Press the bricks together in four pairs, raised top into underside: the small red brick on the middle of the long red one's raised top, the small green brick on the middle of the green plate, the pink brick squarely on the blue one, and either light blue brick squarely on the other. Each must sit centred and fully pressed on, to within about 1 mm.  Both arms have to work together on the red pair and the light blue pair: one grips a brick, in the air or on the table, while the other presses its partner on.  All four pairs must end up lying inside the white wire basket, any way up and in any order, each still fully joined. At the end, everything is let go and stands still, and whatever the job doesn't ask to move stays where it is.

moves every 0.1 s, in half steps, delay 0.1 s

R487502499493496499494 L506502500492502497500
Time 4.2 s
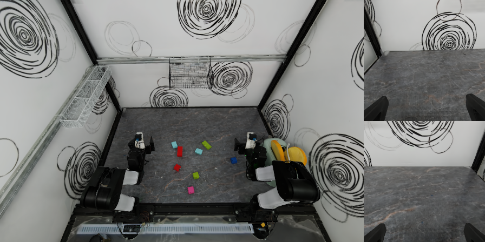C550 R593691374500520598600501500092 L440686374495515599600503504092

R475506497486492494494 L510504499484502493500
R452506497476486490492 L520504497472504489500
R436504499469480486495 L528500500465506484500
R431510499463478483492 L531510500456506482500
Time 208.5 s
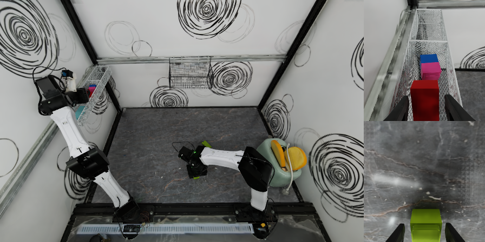C550 R518715327501600501598499520048 L375619397494544590600500507044

R504510499 L528414441525486503500
R506508497 L538418439523490506500
R507508496 L545442438517492503500
R507508496 L549468436508494500500
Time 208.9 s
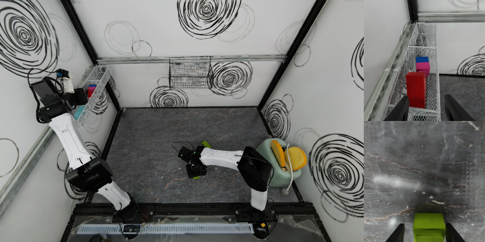C550 R518715327500600501598500520048 L382610387490535593599501510044

R507506496 L557480438503494497500
R504504499 L562486441500496497500
L564494442496498496500
L569514448489502492500
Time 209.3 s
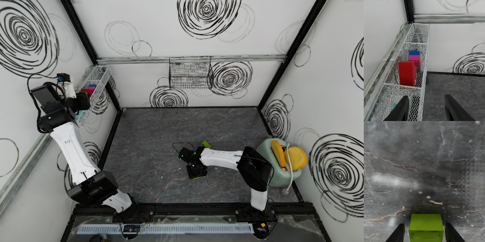C550 R519716326500600501598499520048 L390607378490534593599501511044

L572534450483502489500
L569550456477504486500
L568562458472504486500
L566564459469504489500
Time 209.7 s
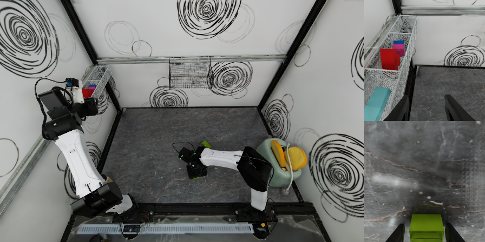C550 R518716326500600501598500520048 L401611372495541591600498507044

L565566460469504489500
L568568458467506493500
L566568456466506494500
L564566456467506496500
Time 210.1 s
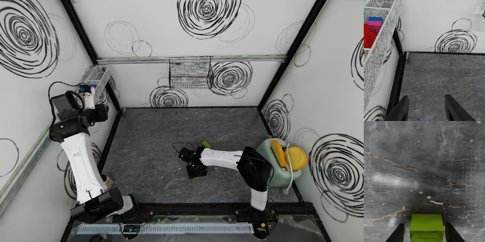C550 R518716326500600501598500520048 L412621368502553585600493502044

L562566455467506499500
L562568452466506500500
L561564453466506503500
L558564453467506504500
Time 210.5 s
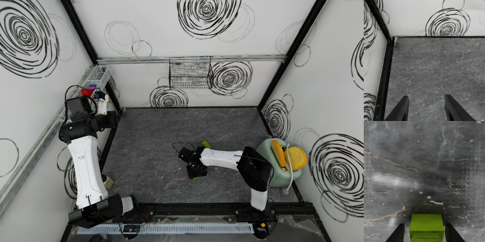C550 R518716326500600501598500520048 L423629363508565576600493496044

L557568452466506506500
L554566452467506507500
L552562453469504508500
L544554456472502508500
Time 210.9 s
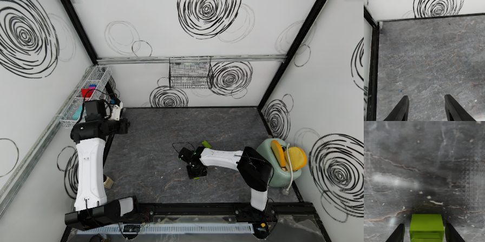C550 R518716326500600501598500520048 L433639359512575565599495488044

L535548459475500508500
L525540463477498508500
L517532466482496507500
L513526470484496507500
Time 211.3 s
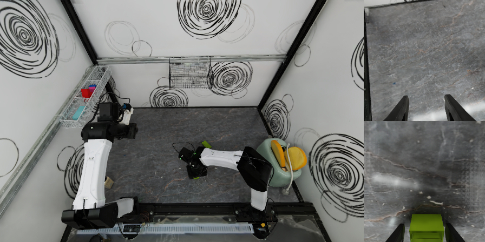C550 R518716326500600501598500520048 L440645355511581557599497484044

L510524470486496506500
L510522473487496504500
L508520475487496504500
L508518475489496506500
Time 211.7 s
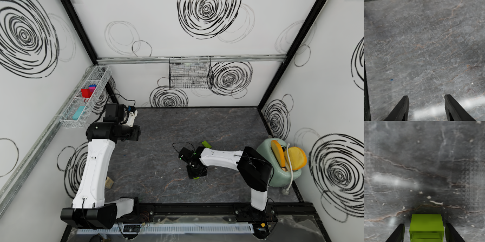C550 R518716326500600501598500520048 L442647354511584554598499483044

L508516475489496506500
L506518475489496506500
L501514476490496504500
L497512477492496503500
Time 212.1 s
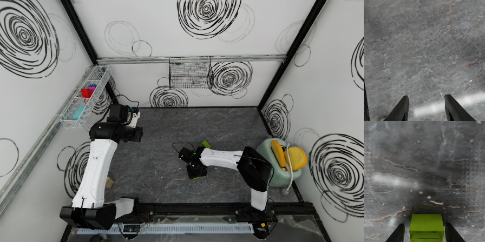C550 R518716326500600501598500520048 L444649353510585552598499481044

L496508482492496503500
L496508482494496503500
L496506482494496503500
L496506482494496503500
L496504484494496503500
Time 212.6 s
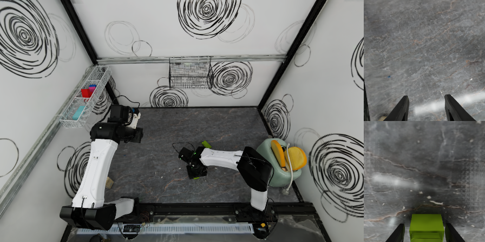C550 R518716326500600501598500520048 L444649352510586550598500482044

L497502489
L499502493
hold
hold
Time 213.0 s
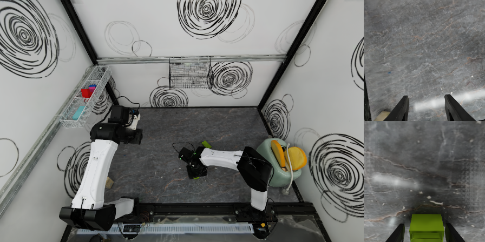C550 R518716326500600501598500520048 L444650350508587548599500483044

hold
hold
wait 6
R500500500500498500460
R500500500500498500460
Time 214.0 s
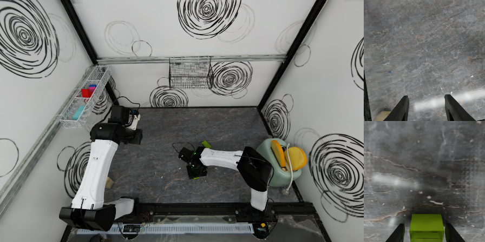C550 R518716326500600501598500521030 L444650350508587548599500483044

R500500500500500500470
R500500500500500500470
R500500500500500500470
hold
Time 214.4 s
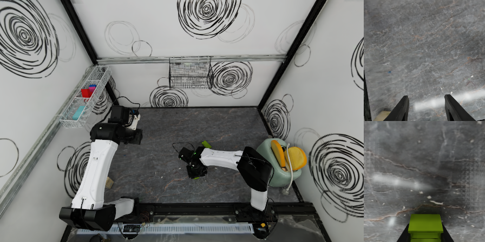C550 R518716326500600501598500521031 L444650350508587548599500483044

hold
R500476500
R501452501
R513428533500490500490
R518410564503480503490
R528424588504476504490
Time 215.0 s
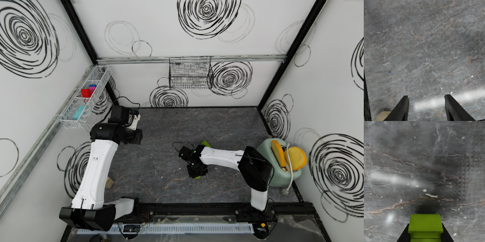C550 R520711329502600499597498524031 L444650350508587548599500483044

R537450588503476503490
R538472578501474499490
R534484579501472499490
R530492583501470499490
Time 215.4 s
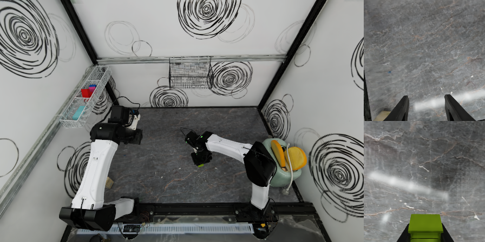C550 R526704343500600500595500532031 L444650350508587549599500483044

R531500585500472497490
R533500586500472497490
R533498586501472499490
R534496585501472499490
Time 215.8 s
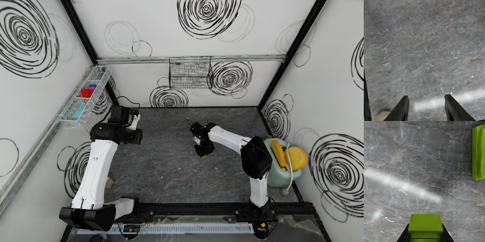C550 R531705357500600500591500542031 L444650351508587549599500483044

R533498583501474499490
R530502578500474497490
R525504565500476497490
R520504545500480497490
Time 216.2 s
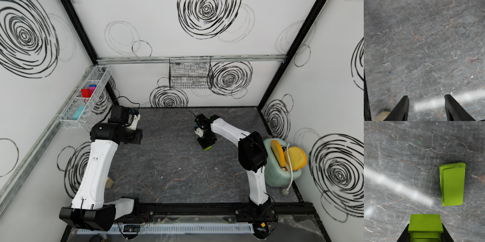C550 R536705370500600501586500551031 L444650351508587549599500483044

R516510533499484499490
R511514528499486499490
R507518530499488499490
R507520527501490499490
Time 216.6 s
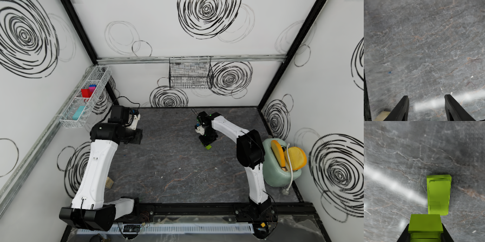C550 R539707373501600500582500557031 L444650351508587549599500483044

R506514523501494499490
R504512521503494500490
R503514523
R501518524
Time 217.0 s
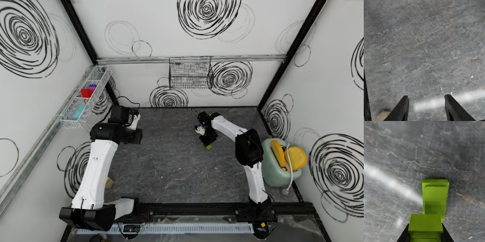C550 R540709374501600499580500560031 L444650351508587549599500483044

R500520525504496501490
R500516523
R500510520
R500506517
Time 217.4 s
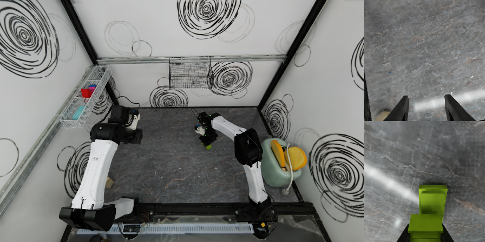C550 R540711376501600499579500561031 L444650351508587549599500483044

R500506514
R500506514
R500506514
R499506513
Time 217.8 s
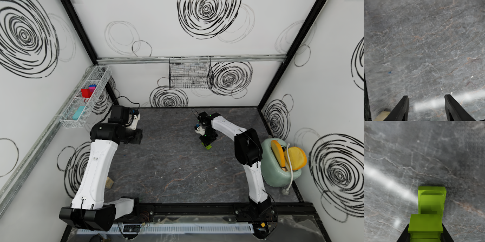C550 R540711376501600499579500561031 L444650351508587549599500483044

R499502510
R497496508
R497496506
R499496504
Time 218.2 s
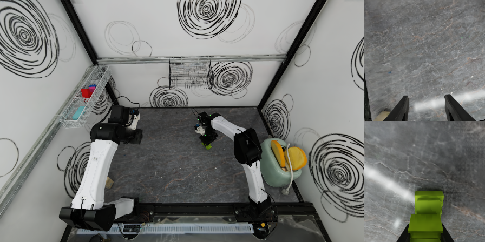C550 R540712377501600500579499561031 L444650351508587549599500483044

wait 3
R504502499
R506502500499502499490
R506500500
R504502499
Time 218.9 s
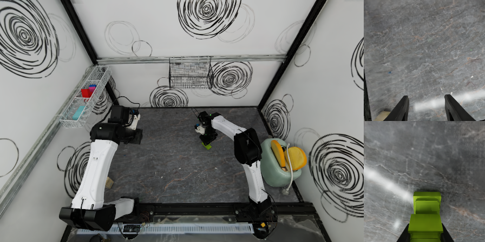C550 R540712378501600501579499561031 L444650351508587549599500483044

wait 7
R501504496
R501508493496502499490
R501512493
R501516493494502497490
R501514493
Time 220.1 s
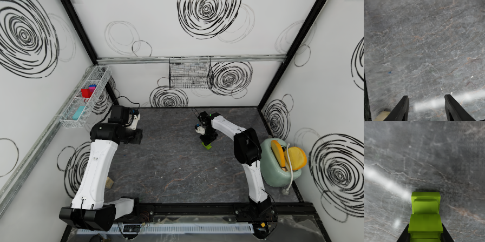C550 R541713378501600500579499561031 L444650351508587549599500483044

R501514496
R501512496496508499490
R501512496496514499490
R499512496496502499490
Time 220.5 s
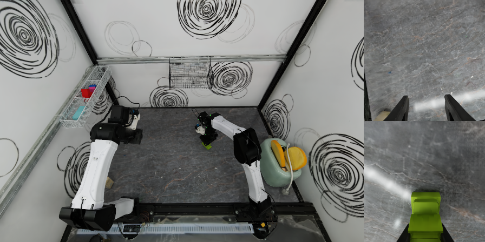C550 R540713378501600499580499559031 L444650351508587549599500483044

R497512494496486499490
R499512496497496500490
R500512497497510500490
R501512499497502500490
